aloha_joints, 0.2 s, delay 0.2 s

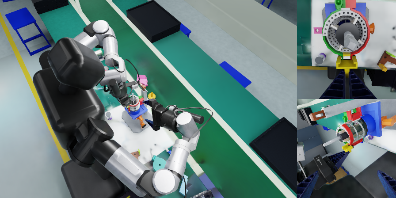R joints -43 -77 36 -103 -139 72 -64, 282 -119 337, -17 84 -52, -20 -55 -81, 103. L joints -99 39 -75 -129 87 87 -29, 224 14 266, 14 1 -99, 7 -100 0, 8. Camera 26 -536 1228, 29 45 -84, 83 -55 0
[-1.728, 0.679, -1.308, -2.243, 1.513, 1.512, -0.500, 0.07, -0.748, -1.339, 0.633, -1.800, -2.423, 1.261, -1.120, 0.99]

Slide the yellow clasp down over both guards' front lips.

[-1.710, 0.669, -1.334, -2.240, 1.480, 1.499, -0.500, 0.00, -0.748, -1.339, 0.633, -1.800, -2.423, 1.261, -1.120, 1.00]
